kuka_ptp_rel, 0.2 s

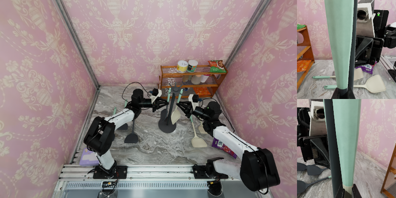R joints 11 69 36 34 -49 -1, 319 -113 279, 49 87 1, 87 -49 2, 11. L joints -28 99 63 34 59 1, 328 -41 277, 3 -100 -1, -100 -3 1, 11. Camera -125 67 877, 63 0 -78, 0 -100 -1

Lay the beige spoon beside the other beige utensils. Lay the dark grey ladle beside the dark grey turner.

R: PTP_REL {A1 -1.13, A2 -0.82, A3 0.89, A4 -1.71, A5 -1.10, A6 -0.02}
R: GRIP(0.0)
L: PTP_REL {A1 0.73, A2 -0.78, A3 0.51, A4 -1.28, A5 0.69, A6 0.02}
L: GRIP(0.0)
